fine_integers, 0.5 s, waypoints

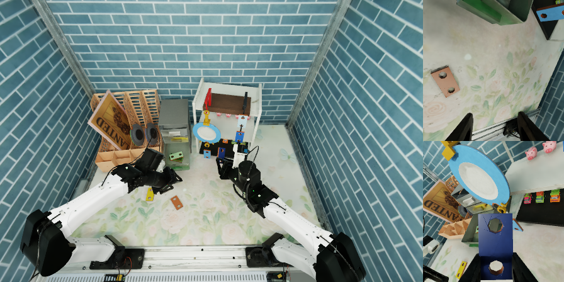R 316 -112 231, 83 49 -26, 29 -79 -54, 34. L 252 83 155, 25 -52 -82, 33 -75 58, 51. Camera -128 -60 894, 64 -1 -77, -1 -100 1
31572,-11179,23100,-20807,675,-13416,3401,25175,8253,15505,24823,5260,1957,5076

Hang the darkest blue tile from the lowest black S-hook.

34943,-17188,20297,-22827,2320,-20880,2815,23893,10294,6971,29904,9387,-62,5102
